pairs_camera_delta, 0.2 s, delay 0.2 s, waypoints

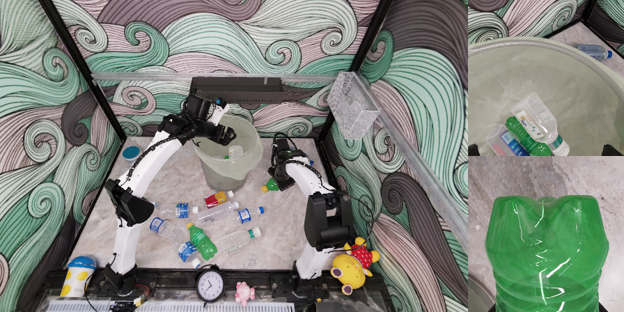R 195 110 905, 7 41 91, 48 79 -39, 59. L -36 -95 809, 55 -3 83, 77 42 -49, 93. Camera 879, 0 -64 -76

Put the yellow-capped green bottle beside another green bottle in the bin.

R: position x=-14 y=-70 z=-85 rotation rx=+8.1 ry=-7.5 rz=-4.3 grip=-7 | L: position x=-81 y=+39 z=-80 rotation rx=+2.7 ry=-1.4 rz=+15.9 grip=+1
